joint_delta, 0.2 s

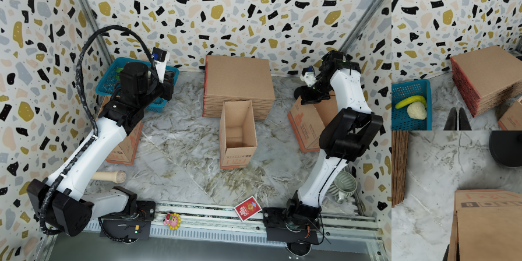R joints -11 119 113 -72 -5 -20, 442 -388 156, 23 4 -97, 15 -99 0, 2. L joints -21 69 67 -15 4 1, 367 152 355, 87 -41 -27, -43 -90 0, 0. Camera -146 49 859, 52 2 -86, 5 -100 1

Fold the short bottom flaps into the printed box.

R501504506490501502498 L500500502497500500500
